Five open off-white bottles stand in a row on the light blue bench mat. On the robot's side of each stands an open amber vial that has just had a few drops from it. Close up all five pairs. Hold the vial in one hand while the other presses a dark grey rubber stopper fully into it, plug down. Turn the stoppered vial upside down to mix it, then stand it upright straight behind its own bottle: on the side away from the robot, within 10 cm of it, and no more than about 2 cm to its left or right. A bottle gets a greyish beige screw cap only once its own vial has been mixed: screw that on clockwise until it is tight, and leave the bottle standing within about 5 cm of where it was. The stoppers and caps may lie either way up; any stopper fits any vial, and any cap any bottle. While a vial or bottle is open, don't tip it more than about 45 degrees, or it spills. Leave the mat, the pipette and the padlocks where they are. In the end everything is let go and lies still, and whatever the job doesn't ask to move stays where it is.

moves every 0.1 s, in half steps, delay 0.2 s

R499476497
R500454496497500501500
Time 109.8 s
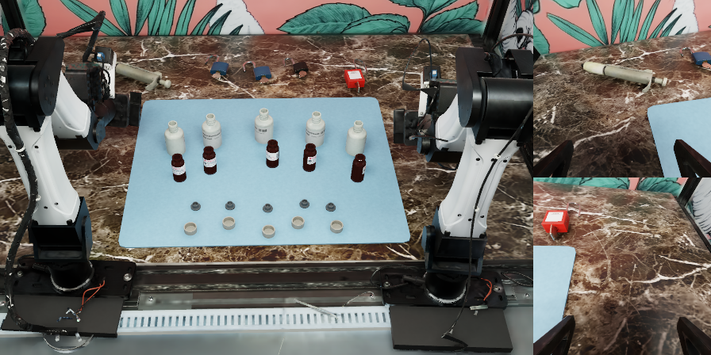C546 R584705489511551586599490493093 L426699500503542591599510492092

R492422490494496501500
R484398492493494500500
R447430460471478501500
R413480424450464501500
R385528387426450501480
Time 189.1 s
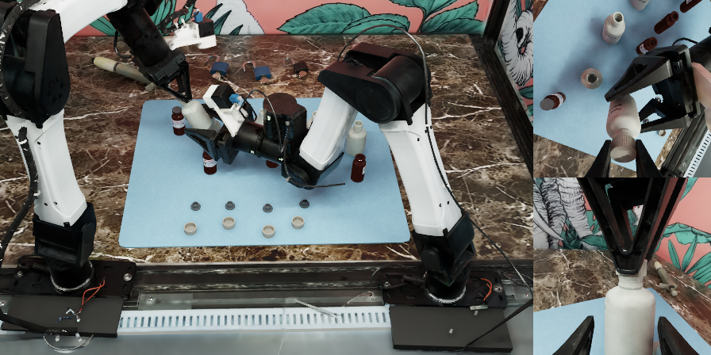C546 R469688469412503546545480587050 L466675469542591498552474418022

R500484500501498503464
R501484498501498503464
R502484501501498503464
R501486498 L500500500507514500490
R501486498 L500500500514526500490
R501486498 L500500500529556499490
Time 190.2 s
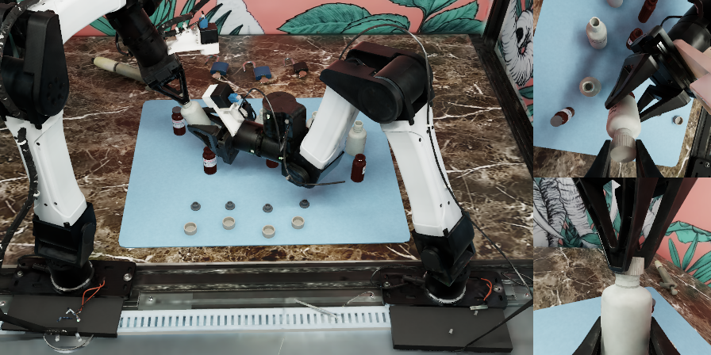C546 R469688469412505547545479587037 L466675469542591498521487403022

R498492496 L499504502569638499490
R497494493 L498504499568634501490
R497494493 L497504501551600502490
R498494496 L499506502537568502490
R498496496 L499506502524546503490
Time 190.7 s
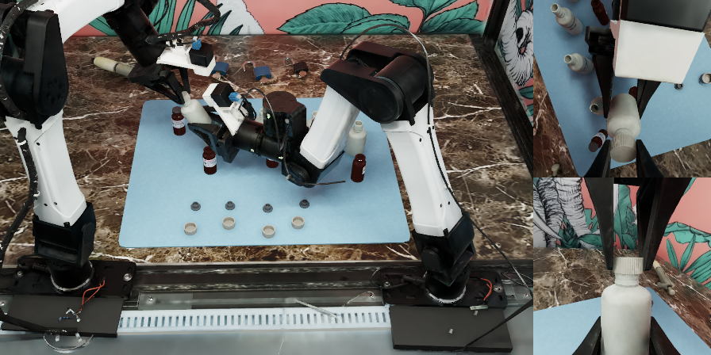C546 R469688470412504547546479586037 L466675469545589498460518410022

R498496496 L499506502518532505490
R499496497 L500506504514526504490
R499496497 L500506504514522504490
R499496497 L500506504511518505490
R500496500 L500506504510514504490
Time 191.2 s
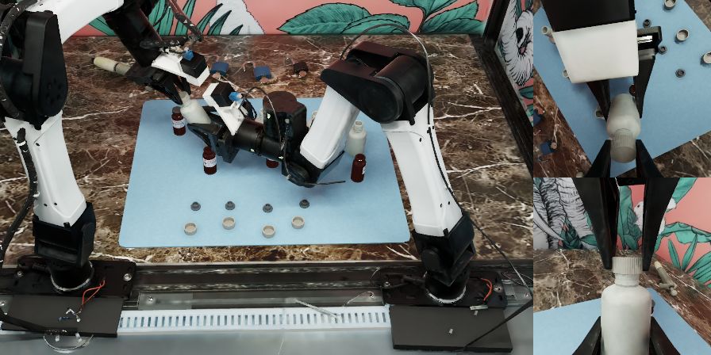C546 R469687469412504546545480587037 L466675468545589497445526421022

R502496501 L500506504507508504490
R502496501 L498506503505506503490
L498506503
R500496500 L497506501
L497506501
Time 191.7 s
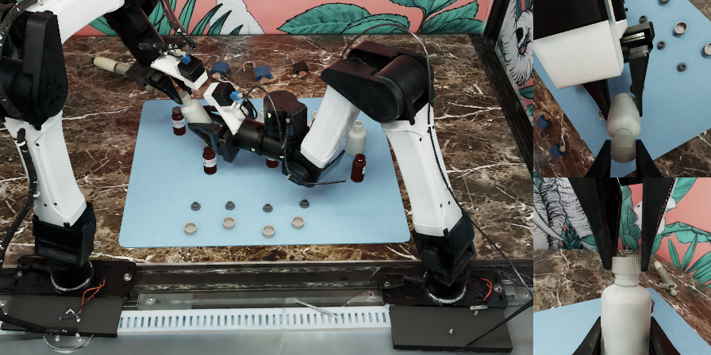C546 R470687470411504546545481587037 L466675469544590498439529426022

L497506501
R500496500502500501534 L497506501
R500496500502500501534 L497504501
R500496500503502499529 L498504499
R504514509500506493500 L503496495490490496490
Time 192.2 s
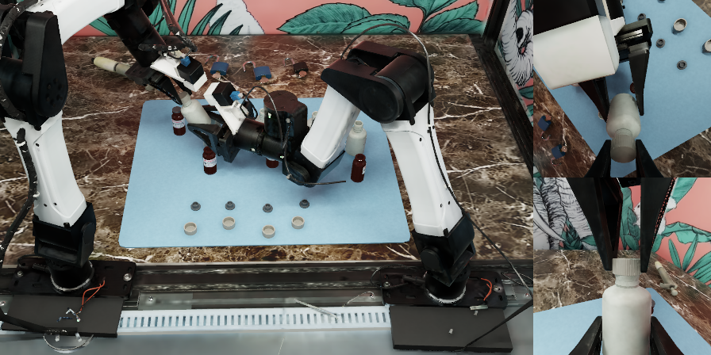C546 R469686469411502545544481588055 L466676469543590499436530429022

R504524512498508489500 L505494492489490495490
R504528509498508489500 L505494492489490495490
R504528509498508489500 L505494492492492495490
R525526497496506491500 L483510497489478510490
R547526482495504490500 L461526501487462525490
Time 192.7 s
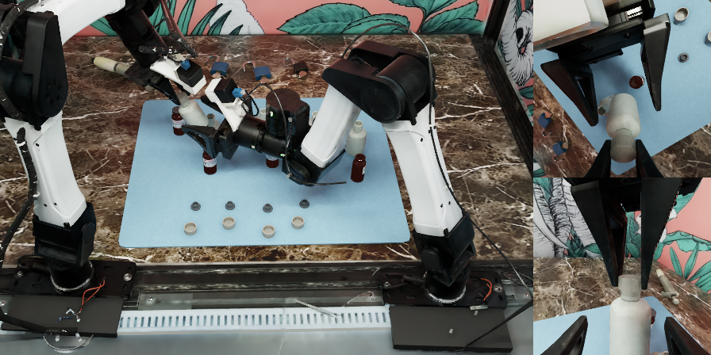C546 R469684469410499544543481588070 L465676470541591501436529428022

R566528464482504479500 L438546501480436539490
R571520455473504471500 L421562497475416551490
R563518460463506462500 L444568517476404553490
R553536465455508452500 L474562541480398554490
R551572464445510441491 L495554556489408547490
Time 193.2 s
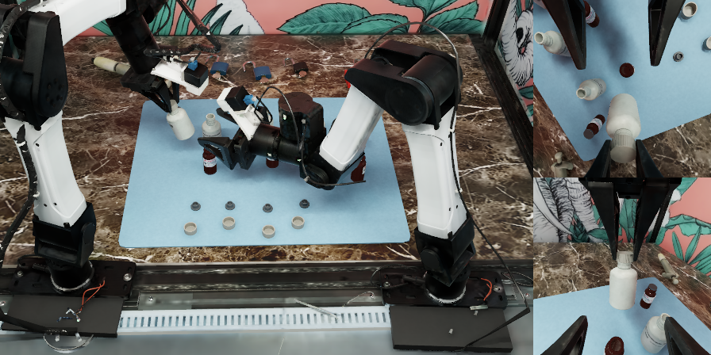C546 R477685462411511545543483589070 L459681469527596501458512410022

R552598459437510432491 L500540564498418541490
R552598455433510427480 L489534547505442529490
R553586446434510425485 L485534531506462520490
R563582438433512419484 L483534515506480513490
R574586428431512414491 L488536511505490510490
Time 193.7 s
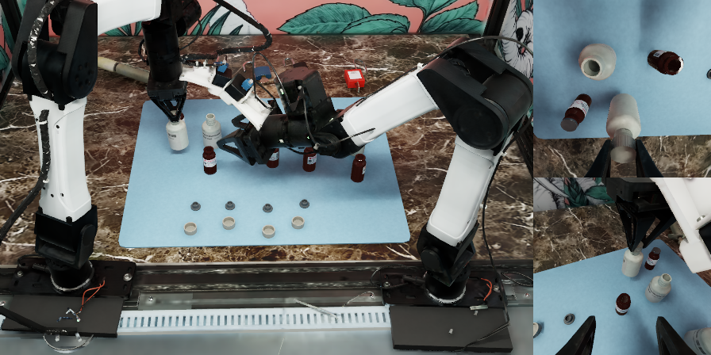C546 R485687457423548542544493590051 L459692477503600497504497400022

R586588420431514404495 L490530508505496508490
R597592415432514395500 L492520509505500508490
R594594415434514394500 L492512509506500506490
R595584418441514399500 L493510507505502508490
R587584430452512415500 L491510506503502507490
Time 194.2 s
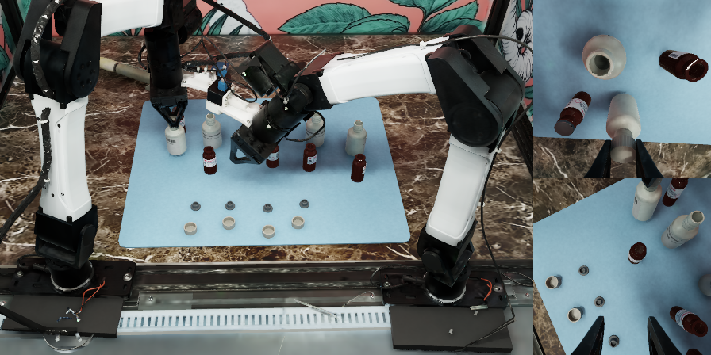C546 R491694449456587523548501588039 L458696477501600498511498401022

R579586439461510430500 L490508505503502507490
R568580453472508451500 L491508504503502507490
R550566466479506466500 L494506501
R534542476488504478500 L497504501
R530532479488502481500
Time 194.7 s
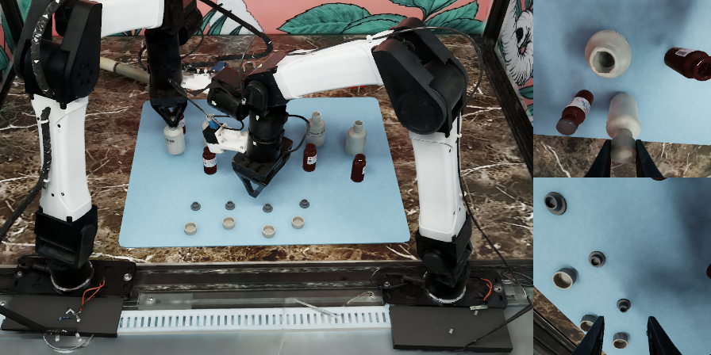C546 R500706441493600504553500585039 L458697478499600500511500401022

R528532478489502484500
R528530478489500484500
R529530476487502483500
R528530478487500483500
R526528478489500484500
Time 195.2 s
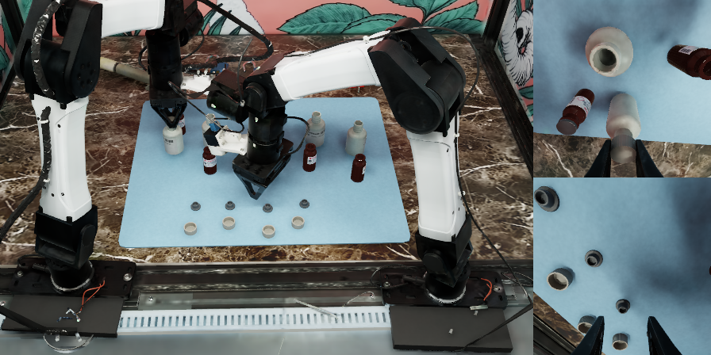C546 R500707441494600504553500585039 L457697478498600501511501401022

R521518482493500489500
R512508489496500495500
R505500496
hold
hold
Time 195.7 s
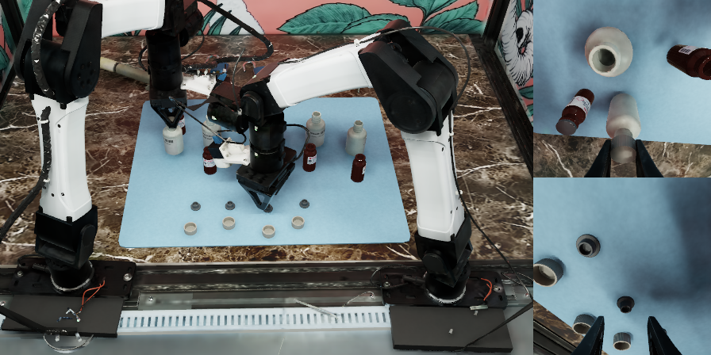C546 R503711438501600499553500585039 L457697478498600501511501401022

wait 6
R500510500
R500520500
R500526500
R495526504
R491520506
R491516506
R494512506
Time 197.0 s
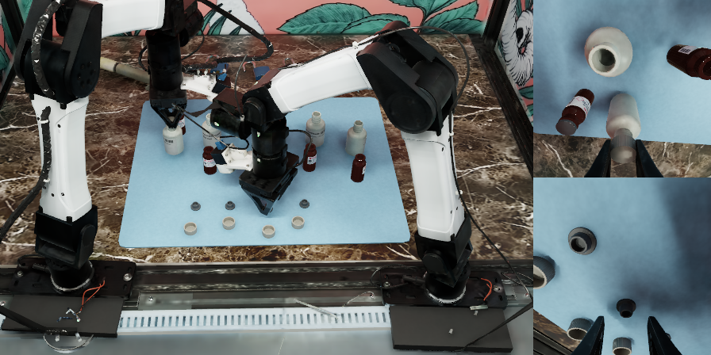C546 R504713437502600499553500585039 L457697478498600501510501401022

R496512502
R498512503
R499512502
R499512502
R499508502
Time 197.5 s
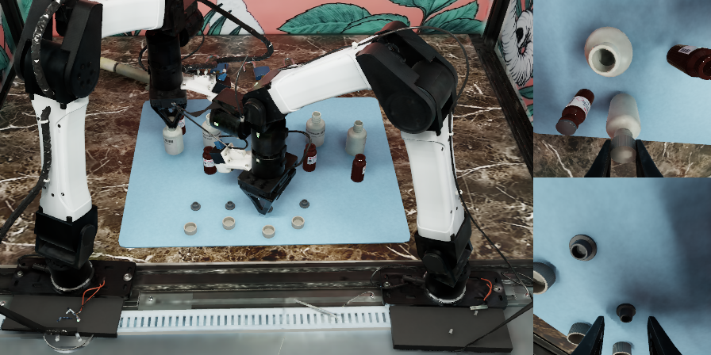C546 R504714438500600500553500585039 L457697478498600501510501401022

hold
hold
hold
hold
R500498500500500500462 L500504500
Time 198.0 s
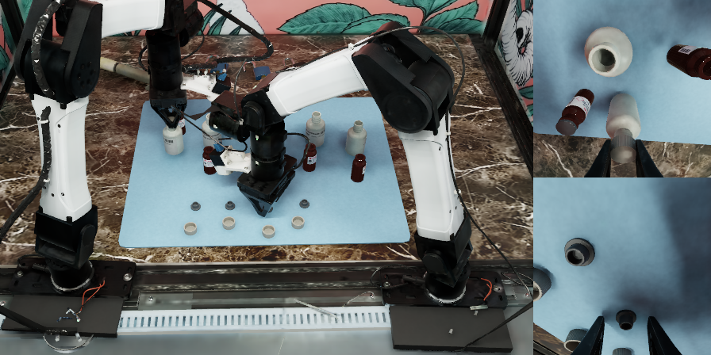C546 R503715438501600500553500585039 L457697478498600501510501401022

R500498500500500500462 L500510500
R478468505500500514484 L502510501500500500523
R455438512503498528491 L502506504501500498523
R455412519509490558491 L516476508503500488519
R456386529514482582491 L531446508504498479500
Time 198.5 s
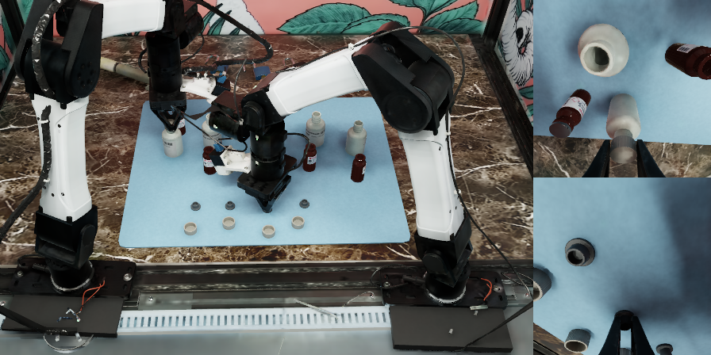C546 R503715438500600499553501585010 L457698477498600500510500401033

R474378538523474602491 L551424509512486455500
R479384541529466608491 L567406510520472435500
R477394540543456608491 L575406493519458415500
R473390539555450608491 L580408482515448401500
R474382538573446605491 L582414479505450392518
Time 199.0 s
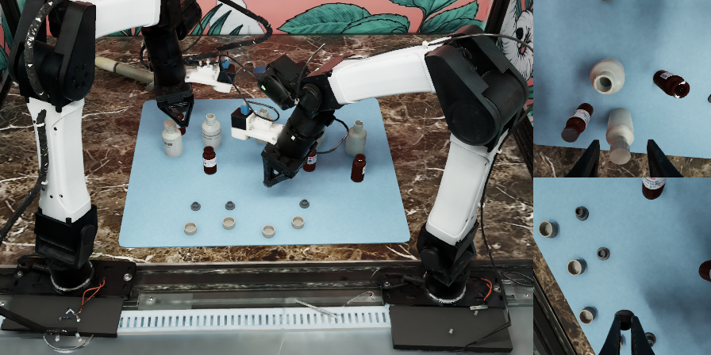C546 R505701442457590504544517588010 L464692476517599502516500401043

R478370538588444603491 L590414481498456387518
R483368534602442593491 L594408482488470384521
R489366529614442586491 L594400479485482382511
R494370525621446574491 L592394475480500386506
R499378516624448566491 L589388471479514392500
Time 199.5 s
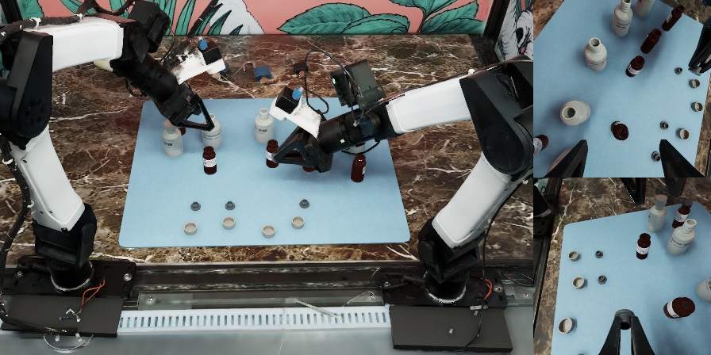C546 R508691449416552514517501598010 L476685465566574509538477411068

R502396515618456553491 L585392478480524404500
R503412514611464545491 L582404479481530417500
R487430509589470535491 L579440472471528441500
R473448502567474528491 L577472461459524460500
R464454496549480519491 L560474472471516475500
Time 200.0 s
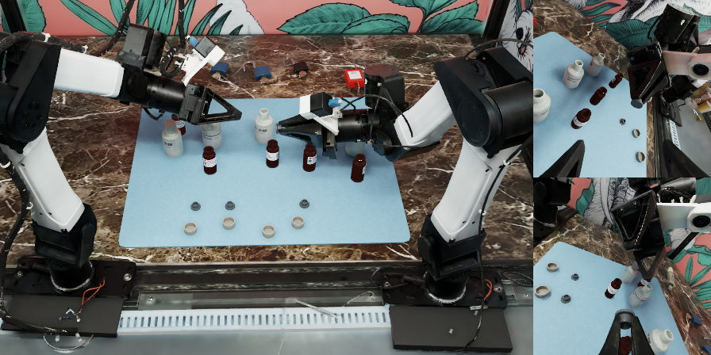C546 R509681455402514512504450587010 L491678459595531495515441421071

R460452496538486515491 L547470489487510483500
R469446497530490512492 L527460505504504486479
R482456503522496509492 L515460510510502488479
R491468506516498508492 L508464510512500489488
R492472505515500507491 L507466511512500489500
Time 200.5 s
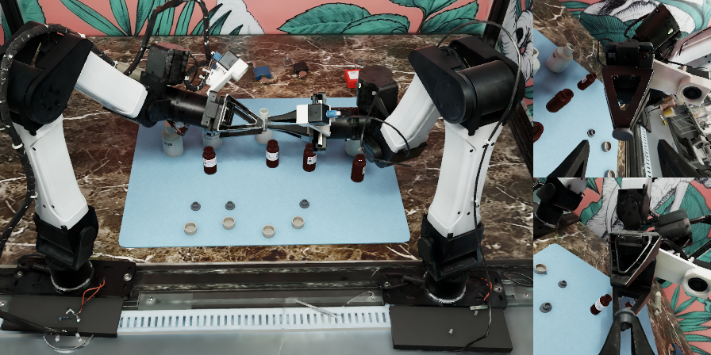C546 R504679455400505505501435576010 L501679453597519482503425434057

R492474505513500506492 L505468510514500490500
R492474505511500505491 L506472509513502491500
R495476504508498505491 L505476508510502492500
R496482502507498504492 L504478505509502494500
R498488499 L504484505508500495500
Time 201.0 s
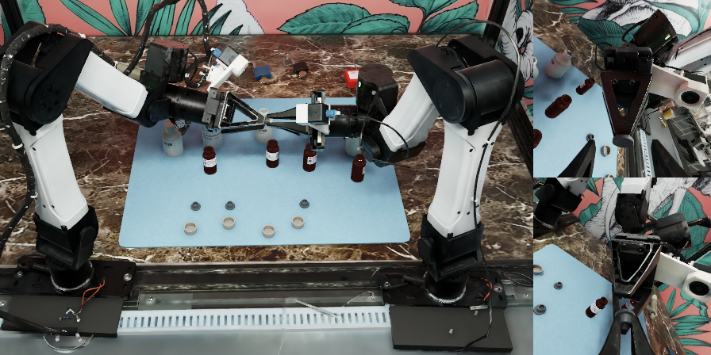C546 R503677455400503504501432574010 L501678454597517483501426433051

R498496499 L502490504
L501494503
L500496500
hold
hold
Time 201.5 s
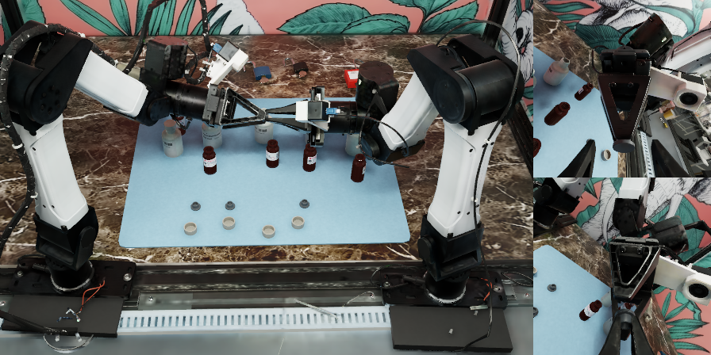C546 R503675456400501504502430572010 L502675455597515483499428430051

hold
hold
L497500501
hold
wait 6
L498502499500500500460
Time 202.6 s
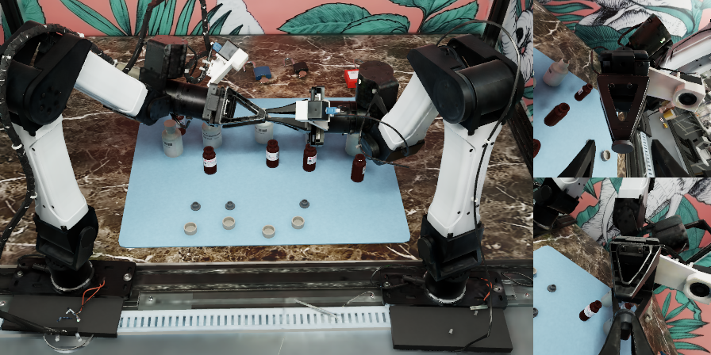C546 R503675456400501504502430572010 L502675455597515483499428430051

L500500500500500500460
L500500500500500500468
L498500499500502500483
L498500499500502500483
L498500499500502500483
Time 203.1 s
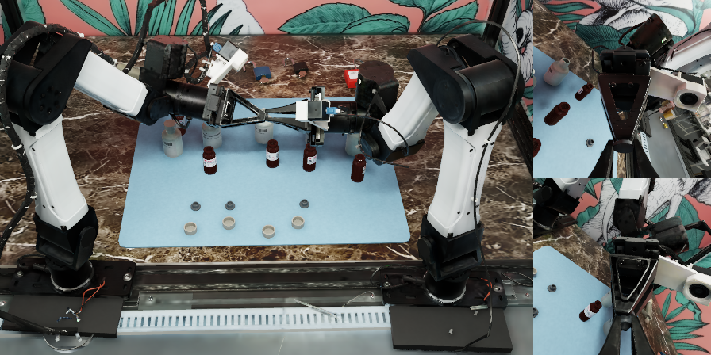C546 R503675456400501504502430572010 L502675455597516483500428431017

R502502501500502500531
R502502501500502500531
R501502498500500500523
hold
hold
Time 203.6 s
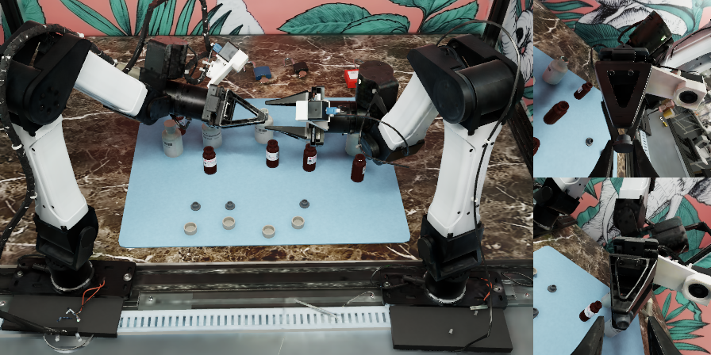C546 R503675456400501504502430572039 L502676454597516482499428431017

hold
L475504506492494505490
L448510507482490510490
R491512522485524502500 L439518511454472528490
R481524545469546504500 L444528510426458543490
R463554543437560505508 L455542507401446558490
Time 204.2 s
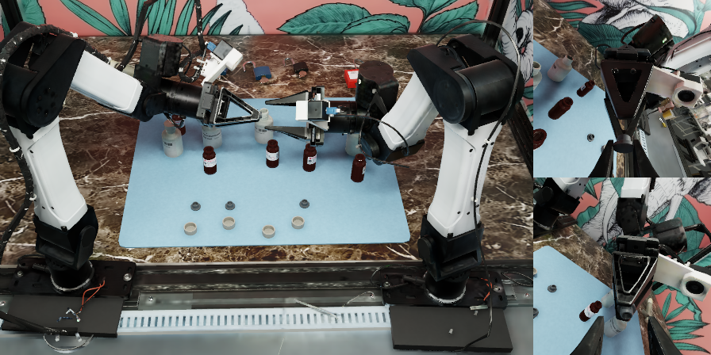C546 R502675456400501505503431572040 L498675456597517485503425433017

R452574538415566508508 L457554515388436569490
R445584524404564513505 L450562518384426575490
R443582516402564516500 L445570515383420580490
R448564519420554518500 L440574509388416583490
R453546525436544519500 L435572506395412587490
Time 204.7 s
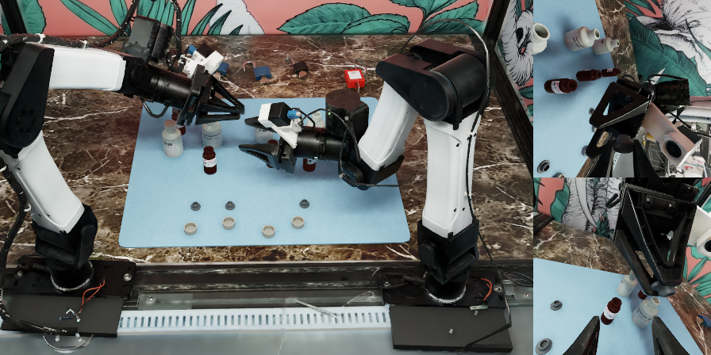C546 R491689456405511528524467591047 L491676459590543499542411484017

R469516542465534518500 L433578500401410593490
R477496547485524516500 L427586496405408598490
R489482536497516512500 L422584496415408600490
R492478523502510511500 L419578494426408602490
R495476516505506510500 L431574489440420590490
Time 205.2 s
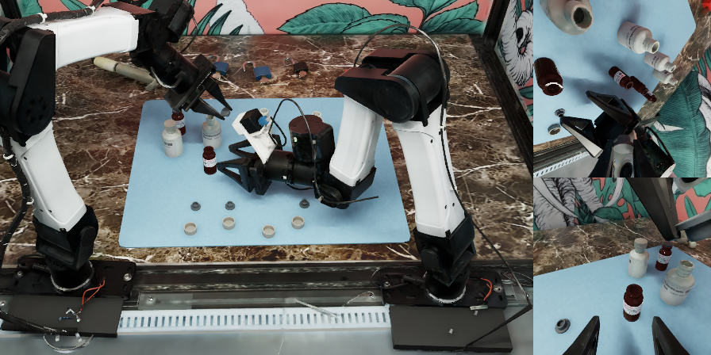C546 R483701458412521542543500590047 L484681464560580503567448552017

R494476513506504509500 L443572485451430578490
R494476510509502508500 L454572476464450557490
R494476510509502508500 L465566473474466541490
R495478508507502507500 L468548475483480530490
R497486505504502505500 L472538477485486524490
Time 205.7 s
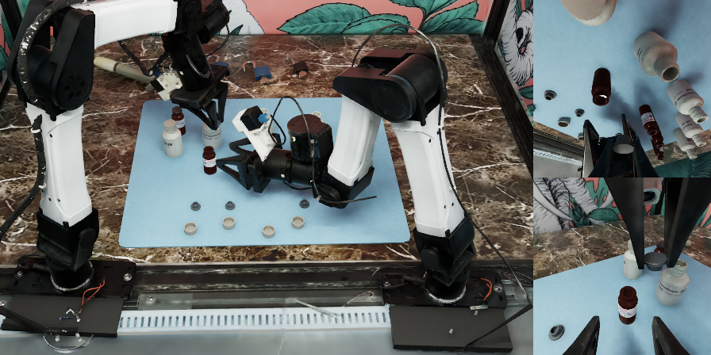C546 R483701459413520544545501589048 L480689466526596495553490584017

R498492503 L472538477486490522490
L472538477487492520490
L472536477485494519490
L474536477485494519490
L476532478487496518490
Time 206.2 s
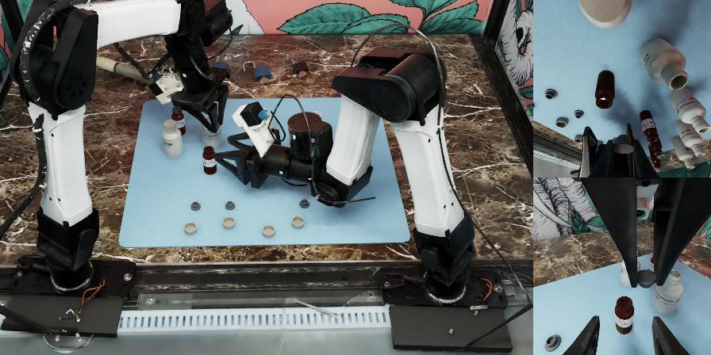C546 R482698460413516546546500589048 L480690466523597495548493587017

L483522482490498512490
L489508488496498507490
L495502497
hold
hold
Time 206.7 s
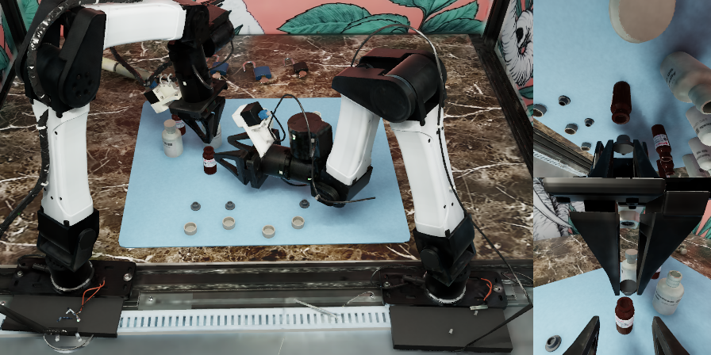C546 R482698460412516546546501589048 L477695463516598490547502588017

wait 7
R492522505 L500504500
R482542510 L500512500
R473552516 L500518500
R469544518 L502520504
R469512518506500506495 L505512508
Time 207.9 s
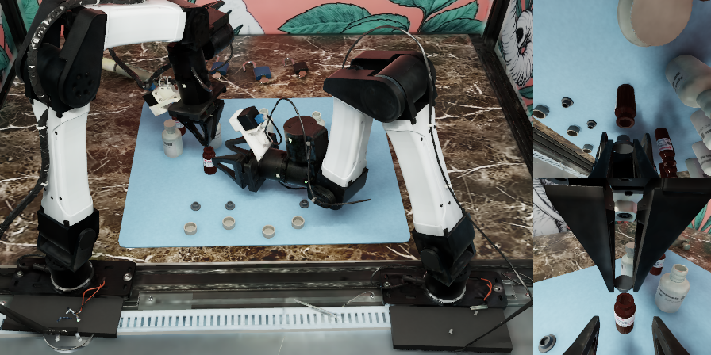C546 R480704461413519545546501589048 L476696463515598488546504589017

R471490520507500507495 L506506509
R481482512507500507500 L506502509
R491488506504500505500 L505502508
L505502508
L503502507
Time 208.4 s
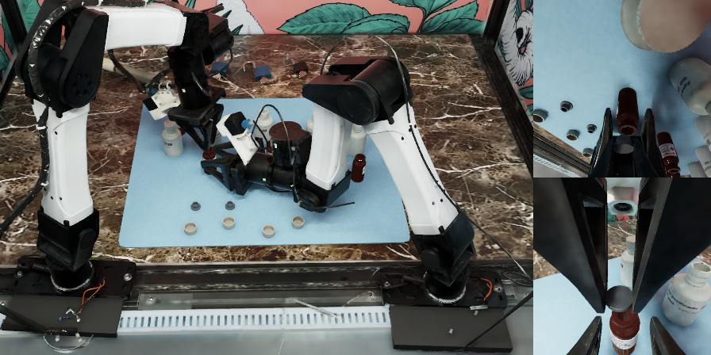C546 R475707464412517545546501589043 L476698462515598489546503589017

L504500505
L502500504
hold
hold
hold
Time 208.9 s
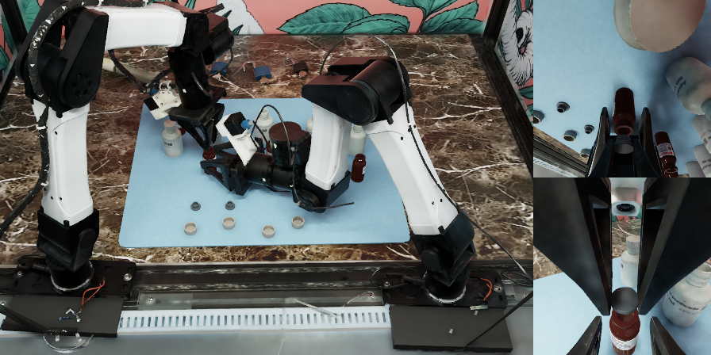C546 R475707464412517545546501589043 L476698463515598490546502589017

hold
hold
hold
hold
R503502499501500498460
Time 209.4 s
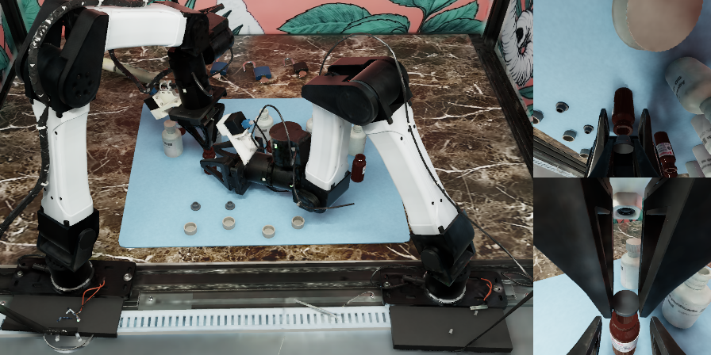C546 R474707464412516545546500589043 L477698463516598490546502589017

R503502499501500498460 L501500498
R503502499501500498476
R503502499501500498477
R503502499501500498477
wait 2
L506502499
L508502498
L506502499
L502502501
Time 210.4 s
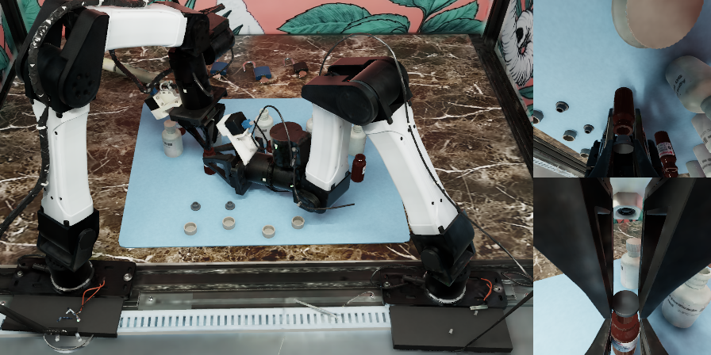C546 R475707464412516545546500589025 L477698463516598490547502588017

L498502503
L498502503
L498502503
L498502503
L498502503
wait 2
L499504502
L499506502
L500510500
L498512499
L498514499
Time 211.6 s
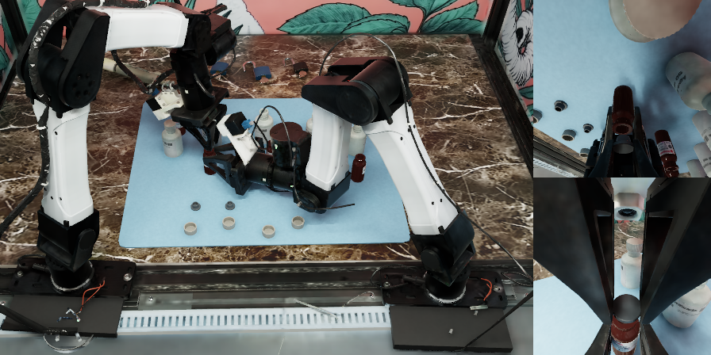C546 R475707464412516545546500589025 L478698463516598490547501588017

L498516499497500501490
L493524496495500504490
L491532492493500507490
L482548487489500510490
L479560477484500514490
L471574467479502518490
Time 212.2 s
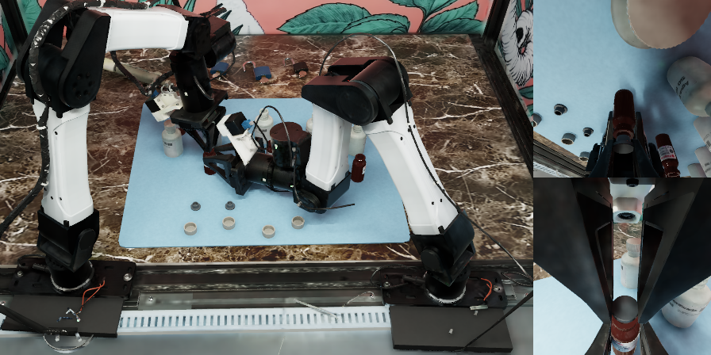C546 R475707464412516545546500589024 L477700463515598491547501588017

L463590458473502523490
L454598449468502527490
L446608440465502532490
L448604443466502531490
L448598443469502530490
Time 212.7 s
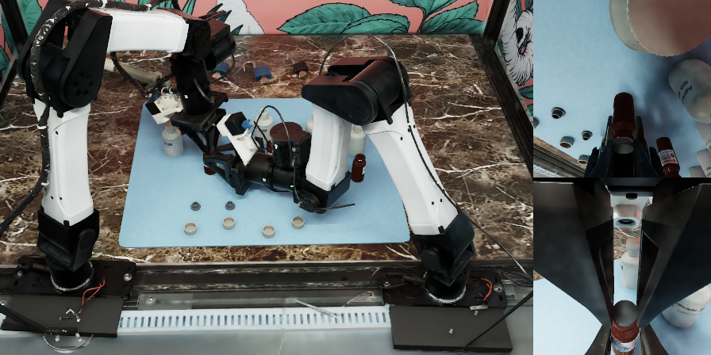C546 R475707464412516545546500589024 L477701463515598491547501588017

L469564464478502519490
L487530483490502508490
L498510492494502501490
L506502499498502496490
L506504499
L504506498
L504506498
L504506498
L504506498
L504506498
L504506498
L504506498
L504506498
L504506498
L504506498
L504506498
L504506498
L504506498498502499517
L504506498498502499517
L504506498498502499515
L501504498
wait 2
L498506499
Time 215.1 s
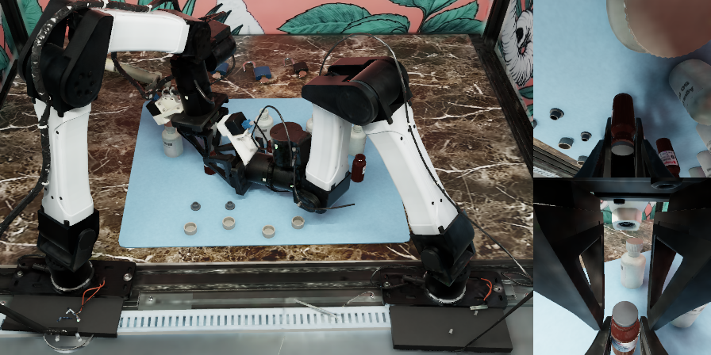C546 R475707464412516545546500589024 L477702463515598490547501588033

L496510502
L496508502
L496502502
L496502502
L496502502
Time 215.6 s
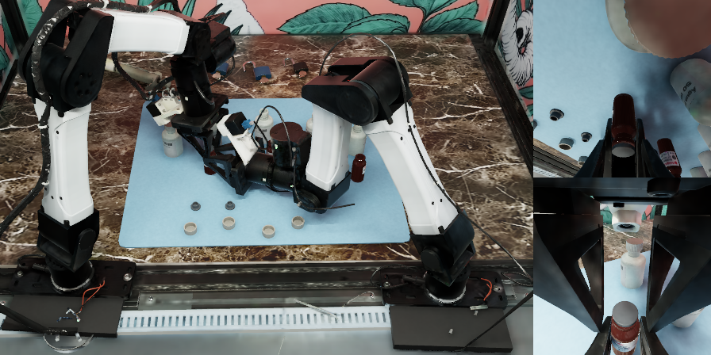C546 R475707464412516545546500589025 L477702463516598490548501588033

L496502502
L496502502
L496502502
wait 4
R500498500 L500500500500498500467
R500494500 L500500500500498500467
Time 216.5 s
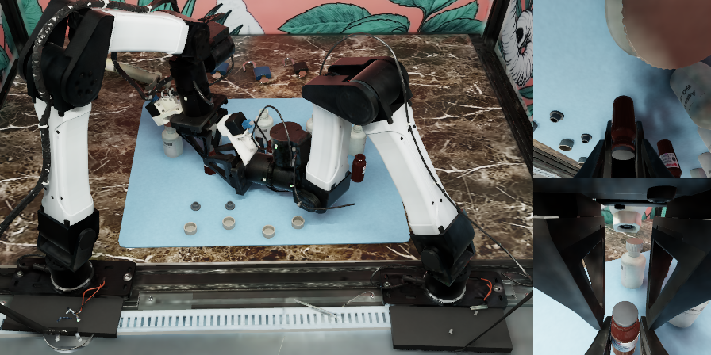C546 R475707464412516545546500589025 L477702463515598490547502588033

R500496500500500500523 L500500500500500500482
R500496500500500500523 L500500500500500500482
R500494500499500502520 L500500500500500500482
R494474506505500508500
R490462508509500513500
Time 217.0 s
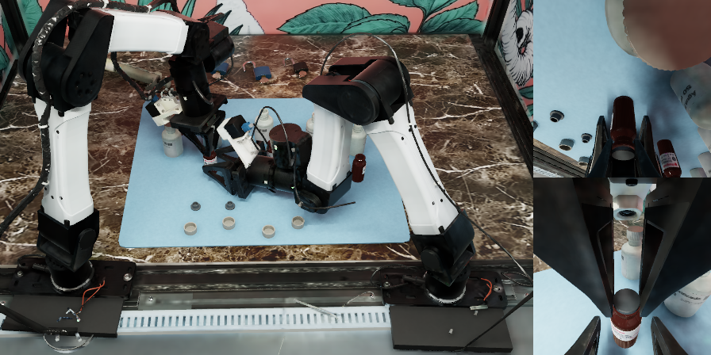C546 R476710463413522544546501589046 L477702463516598490547502588019

R490460508511502512500
R494454506511502512500 L486470481491500506490
R500450504510500511500 L473440464484500511490
R518442495506500509500 L494388494499500502490
R535444482502500504500 L521346534519500488490
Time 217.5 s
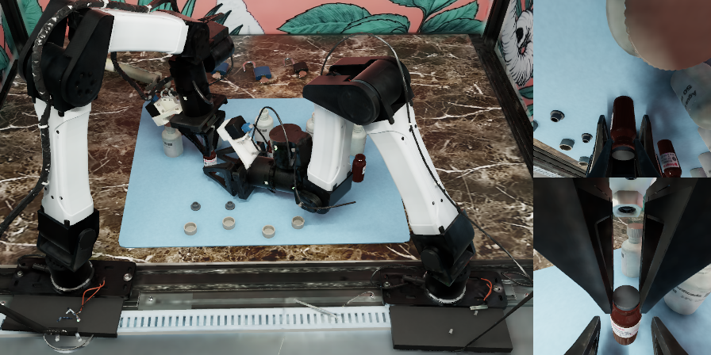C546 R476709463413521545546501589046 L476702462515598488547503588019

R555458466491500487500 L562330596554502468490
R563474460483502470500 L586332637577506454490
R561502449473498457500 L600342663595510444490
R559530448466498445500 L607340682608512438490
R560566446459500434500 L602312683621512437490
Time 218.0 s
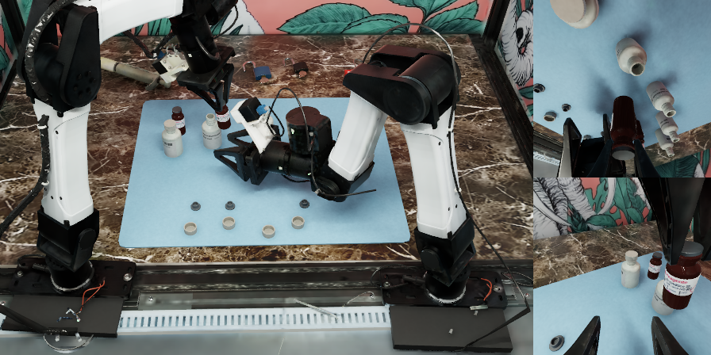C546 R483694459413520546547500588046 L485681475527596506547481586019

R565588442453500428500 L596276681630510433490
R569586440452500422500 L577238658637508433490
R567572436455498422500 L562204634643506432490
R574562428455494417500 L535172598647504432490
R585562421454494412500 L515142566653500431490
